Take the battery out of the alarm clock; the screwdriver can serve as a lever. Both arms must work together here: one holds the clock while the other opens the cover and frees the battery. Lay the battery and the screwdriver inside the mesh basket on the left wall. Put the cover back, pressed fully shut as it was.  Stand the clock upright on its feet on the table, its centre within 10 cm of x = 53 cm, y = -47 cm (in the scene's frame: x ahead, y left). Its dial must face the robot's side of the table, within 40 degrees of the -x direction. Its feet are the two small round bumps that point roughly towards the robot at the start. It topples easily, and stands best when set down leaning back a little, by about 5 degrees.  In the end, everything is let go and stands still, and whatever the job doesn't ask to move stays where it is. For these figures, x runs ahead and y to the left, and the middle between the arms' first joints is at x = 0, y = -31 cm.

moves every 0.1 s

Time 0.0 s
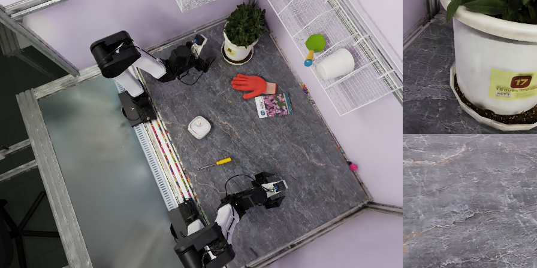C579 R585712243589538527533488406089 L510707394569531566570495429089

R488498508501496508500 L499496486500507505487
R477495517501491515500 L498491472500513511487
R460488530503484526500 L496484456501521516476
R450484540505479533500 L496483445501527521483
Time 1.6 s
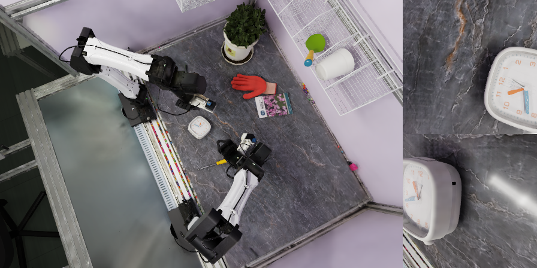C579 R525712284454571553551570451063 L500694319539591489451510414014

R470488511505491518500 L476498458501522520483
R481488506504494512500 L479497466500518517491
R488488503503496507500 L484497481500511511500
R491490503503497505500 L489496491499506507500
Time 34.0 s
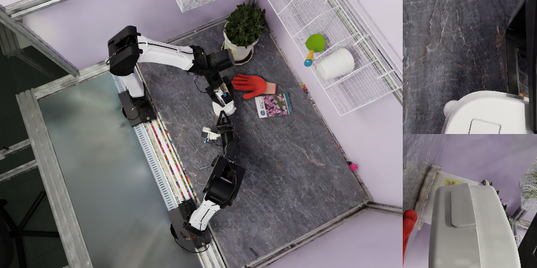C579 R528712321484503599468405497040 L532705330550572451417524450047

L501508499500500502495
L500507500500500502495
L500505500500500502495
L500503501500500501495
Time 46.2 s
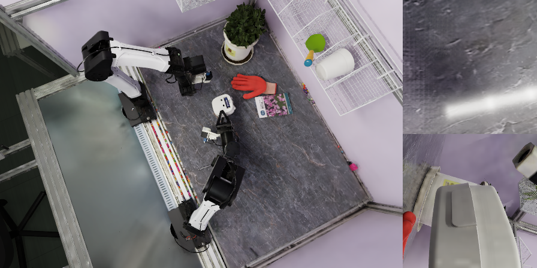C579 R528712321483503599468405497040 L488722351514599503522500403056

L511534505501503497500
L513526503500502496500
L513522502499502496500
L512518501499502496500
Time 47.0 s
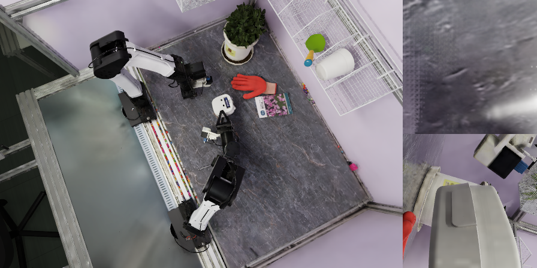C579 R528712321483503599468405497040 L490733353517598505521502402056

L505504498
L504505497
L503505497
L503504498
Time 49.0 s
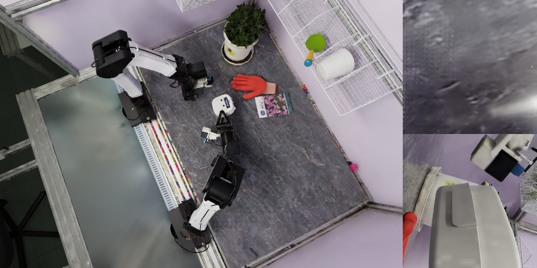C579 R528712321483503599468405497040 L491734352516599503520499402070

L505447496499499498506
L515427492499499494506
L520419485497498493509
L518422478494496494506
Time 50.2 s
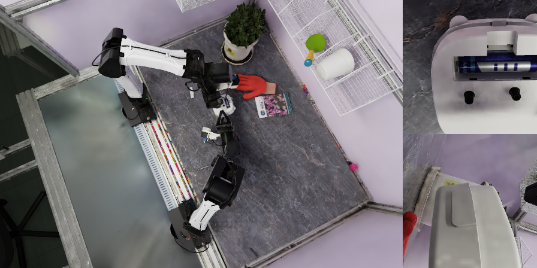C579 R528712321483503599468405497040 L518701332532595494524486404081

L510489499499497495500
L508490499499498495500
L508490500500498496500
L508490500500499496500
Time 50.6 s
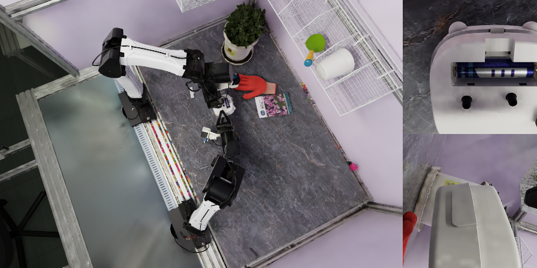C579 R528712321483503599468405497040 L519700332533594494525485404081

L507491500500499496500
L504494500
L501497500
L500498500
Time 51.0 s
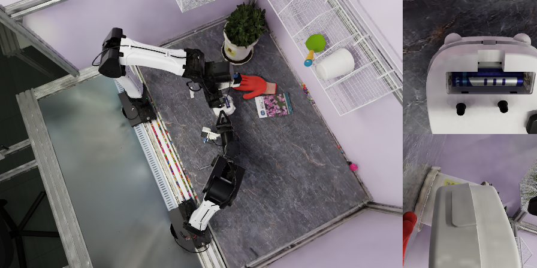C579 R528712321483503599468405497040 L520699332536593494526484405081

L500498500
L500498500
L500498501
L499498501
L500498501
L499498501
L499498501
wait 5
L509509501494502501500
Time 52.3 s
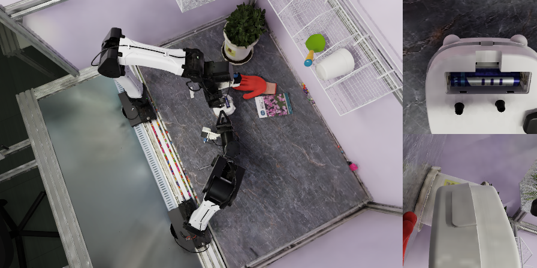C579 R528712321483503599468405497040 L521698332537593493525483405081

L518517502489504501500
L524523502486506501500
L526527499485507502500
L520523494488507501500
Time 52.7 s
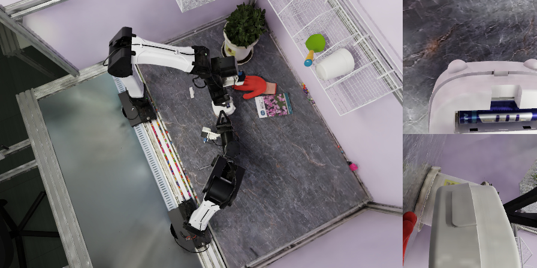C579 R528712321483503599468405497040 L525703334535593485525475406081

L516518492491506499500
L511511492494504499500
L507509494496503500500
L503510496497502501500
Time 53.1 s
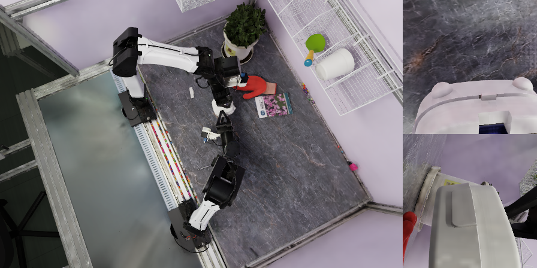C579 R528712321483503599468405497040 L529705333536591479522470407081

L502510497497502502500
L503514497497502502500
L503518497498502502500
L504520497498502502500
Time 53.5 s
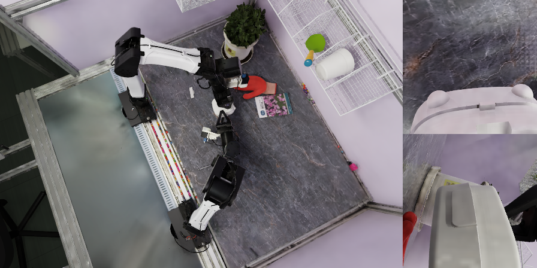C579 R528712321483503599468405497040 L530707332536590478521469407081

L503519497
L500518497498501503500
L497516498499501503500
L496514498499501503500
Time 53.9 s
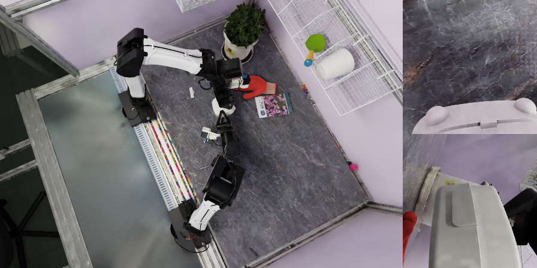C579 R528712321483503599468405497040 L531708332537590478520468407081

L495513498499501503500
L495513498499501504500
L495513498499501504500
L495511498499501503500
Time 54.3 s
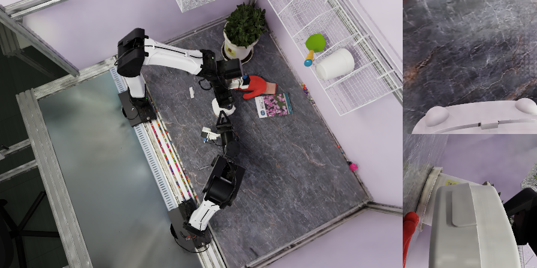C579 R528713321483504599468405498040 L531709332537590477520468407081

L496509498499501503500
R500496500 L496507499
R500494500 L498504500
R500493500503500499490 L498503500
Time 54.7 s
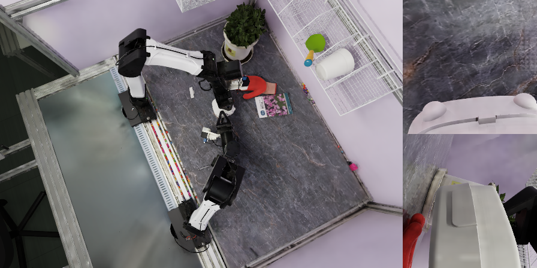C579 R528714321484505599469405500040 L531711332535590476520468408081

R499493500503500499490 L498502500
R499493500503500498490 L498502500
R500493500503500498490 L498502500
R500493500503500498490 L498502500
R500493500503500498490 L498502500
R500493500503500498490 L498502500
R500493500503500498490 L498502501
R500493500503500498490 L498502501
R500493500503500499490 L498501500
R500493500503500499490 L498502501500500501495
R500493500503500498490 L498501501500500501495
R500493500503500498490 L498501501500500501495
R500493500503500498490 L498501501501499501495
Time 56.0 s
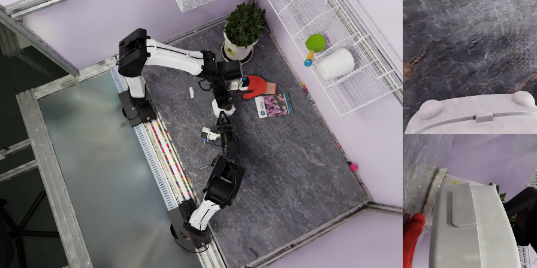C579 R528714321484505599469405500040 L531711332535590475519467408076

R500493500503500499490 L499501501501499501495
R500493500503500499490 L499501501501499501495
R500493500503500498490 L500500501500499500495
R500493500503500498490 L501500500500499500495
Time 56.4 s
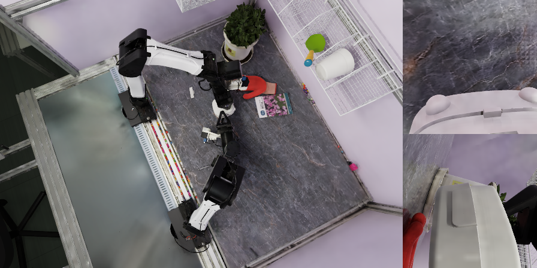C579 R528714321484505599469405500040 L530712332534591476520468408070

R500493500503500498490 L501499499500500499495
R500493500503500499490 L501499499500500499495
R500493501503500499490 L501499500500500499495
R500493501503500499490 L501499500500500499495
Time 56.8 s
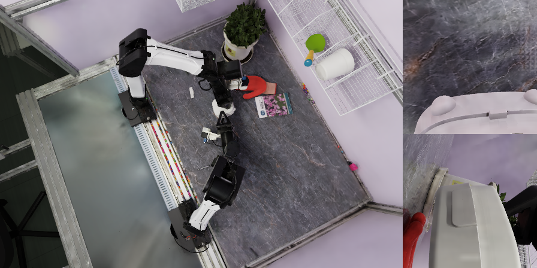C579 R528714321484505599469405500040 L530712333534591477521468408065

R500493501503500499490 L501499499500501499495
R500493501503500499490 L501499498499501499495
R500493501503500499490 L501499498499501499495
R499493501503500498490 L501499498499501499495
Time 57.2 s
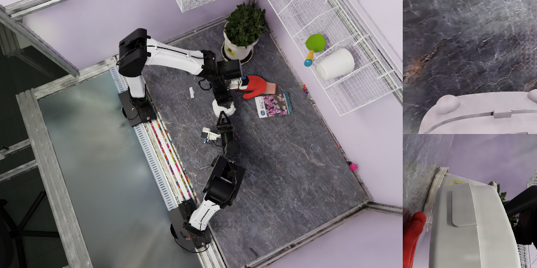C579 R528714321484505599469405500040 L530712333534591477522469407061

R499493501503500498490 L501499497499501499495
R499493501503499498490 L500499497499501499495
R499493501503499498490 L500499496
R499493501503499498490 L500499496
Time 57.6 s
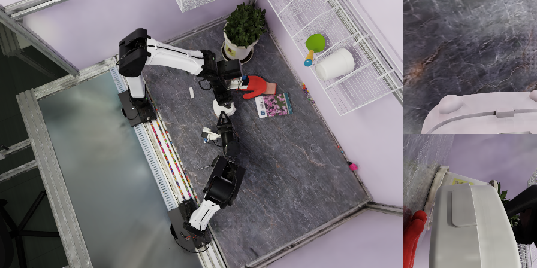C579 R529714321485505599469405500040 L531712333535591477521469407058

R499493501503499498490 L499498496
R499493501503499498490 L499498496
R499493501503499498490 L499499496
R499493501503499499490 L499499497
R499493501503499499490 L499499497
R499493501503499499490 L499499497
R499493501503499498490 L499498497
R499493501503499498490 L499498497
R499493501503499498490 L499499497
R499493501503500499490 L499498497
R499493501503500499490 L499498497
R499493501503500498490 L499499497
R499493501503500498490 L499498497
R499493501503500498490 L499498497
R499493501503500499490 L499499497499501500525
R499493501503500499490 L499498497499501500525
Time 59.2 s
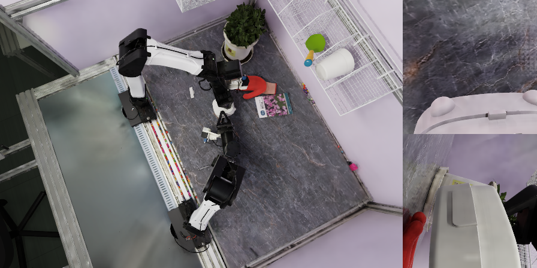C579 R528714321484505599469405500040 L530712333535591477521468408074

R500493500503500499490 L499499500500500501515
R502494500503501499490
R502494500503501499490
R502494500503501499490
R502494500503501499490 L497489500
R502494500503501499490 L493479501
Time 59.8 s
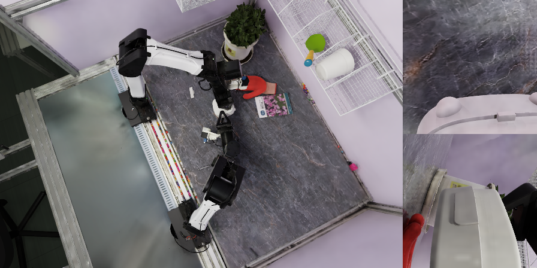C579 R528713321483505598469405499040 L530712333535591477521468407081

R502494500503501499490 L486469500504499501500
R503496500 L480460499509497502500
R505501499 L475460498513496503500
R507507497497504502490 L473463497514495504500
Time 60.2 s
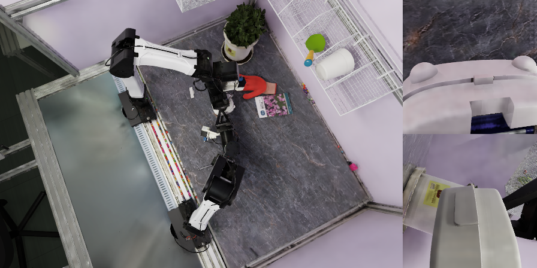C579 R526708322481497598465407491040 L523704330530594483520476405082

R506513496494504503490 L486472507511493501500
R505518497493503504490 L495478510507493499500
R503519497492502504490 L505481515506493496500
R498519496492499504490 L512482519506492494500
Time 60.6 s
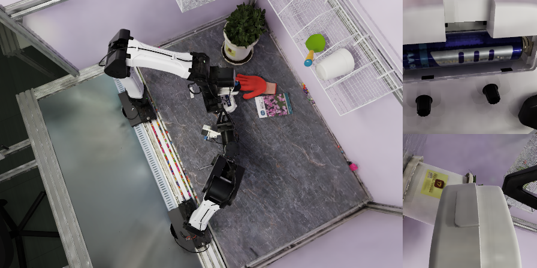C579 R528707322485496599465407491039 L517703326523596486521481404082

R496519496492498504490 L515481520506493492500
R496517497493498504490 L517481520506493491500
R497514499494498503490 L515484519506494492500
R497512500495498503490 L510489515505495494500
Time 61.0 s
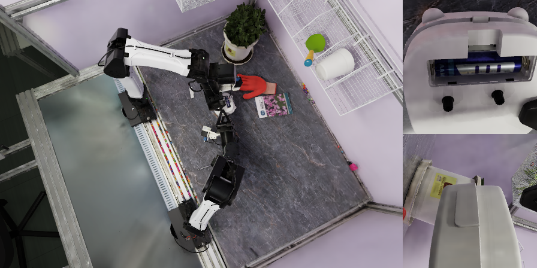C579 R528710322485500599466406495039 L519699329528595489524482405082

R497509500496498502490 L507494509503497496500
R498506500497499501490 L504497504502499498500
R498503500 L503499501
L502499500
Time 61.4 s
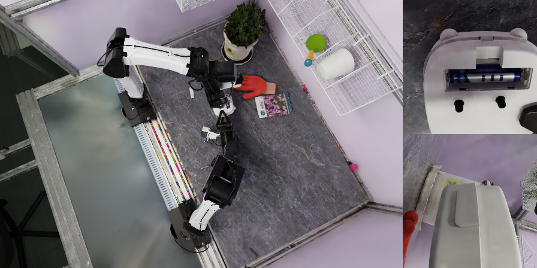C579 R528712322484503599468405498039 L520698331530595493526484405082

hold
R499498500
R500497500
R500498500
R500497500
R500498500
R500498500
R500497500
R500497500
R500498500 L509509500496501499500
R500497500 L518517501492502497500
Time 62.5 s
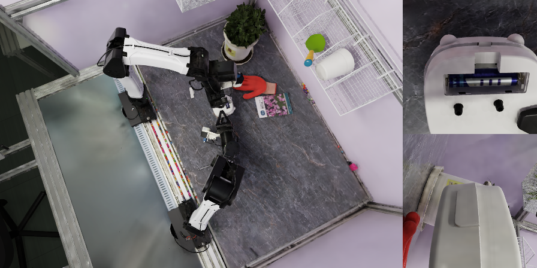C579 R528713321484503599468405498039 L522697332532594492526483405082

R500497500 L524524501490503496500
R500497500 L523530499489504497500
R501497500 L515530495492504499500
R501497500 L509527494494504500500
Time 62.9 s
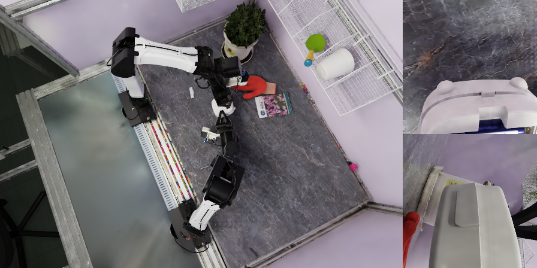C579 R528712321484503599468405498039 L529703333536592484525474407082

R500498500 L504520494496504501500
L500516495497503501500
L498514496498502502500
L496515497499502503500
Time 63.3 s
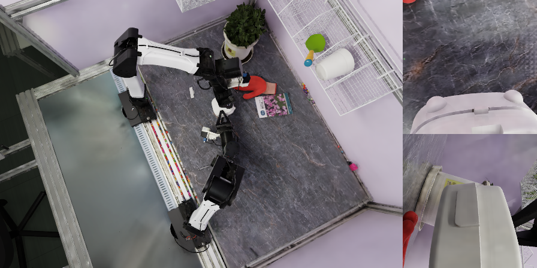C579 R528712321484503599468405498039 L531704332538591482523472407082

L496518497499502503500
L497522497499502504500
L499523497499501504500
L501522497499501503500
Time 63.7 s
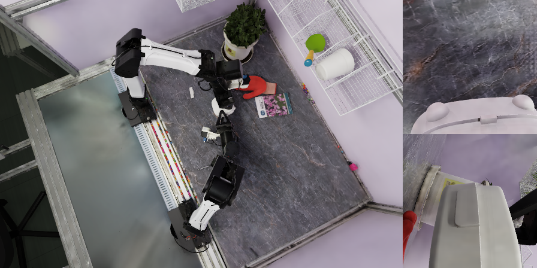C579 R528712321484503599468405497039 L531707332537591482523472407082

L499517497
L498513497
L497511498
L497511498
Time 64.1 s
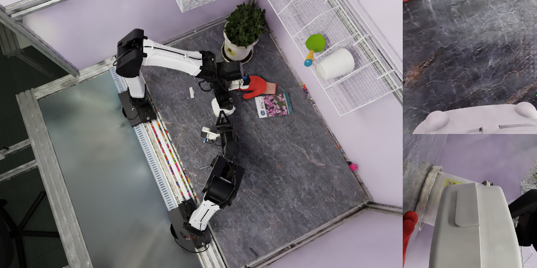C579 R528712321484503599468405498039 L532708332537591481523472407082

L496511498
L496511498
L496511498
R501498501 L495509498
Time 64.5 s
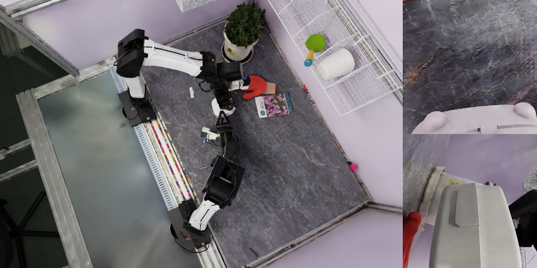C579 R528713321484504599468405499039 L532709332537591481523471407082

R501497501 L495507499
R501495501 L495505499
R500494501 L496504500
R500494501 L496504500
R500495501 L496504501
R501494501 L496504501
R500494501 L496504500
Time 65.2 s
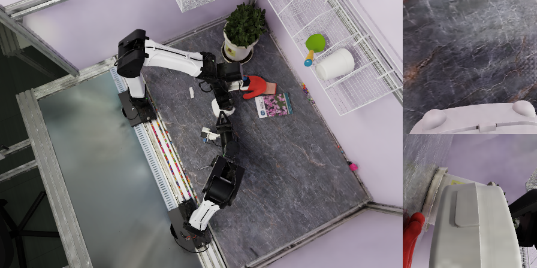C579 R528714321484505599469405500039 L532710332537591480522471407082

R500494501 L497504500
R500494501503499499490 L497503501
R501493501503500499490 L497502501
R500493501504499499490 L497501501
